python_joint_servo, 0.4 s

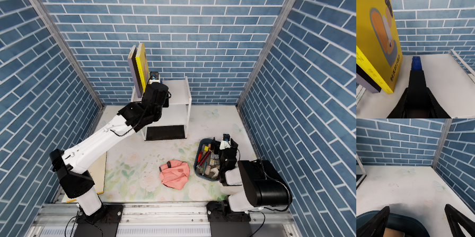R joints 1 89 9 69 12 -5, 349 -336 115, 96 -20 -19, -18 -98 13, 93. L joints -45 106 113 -30 -45 -15, 438 28 402, 96 3 -28, 2 -100 -2, 28. Camera -56 -58 802, 64 -1 -77, -1 -100 1
right.servo_j([0.022, 1.560, 0.149, 1.210, 0.212, -0.079])
right.gripper.move(0.093)
left.servo_j([-0.787, 1.842, 1.971, -0.530, -0.785, -0.269])
left.gripper.move(0.028)

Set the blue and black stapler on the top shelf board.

left.servo_j([-0.775, 1.799, 1.945, -0.514, -0.801, -0.261])
left.gripper.move(0.000)
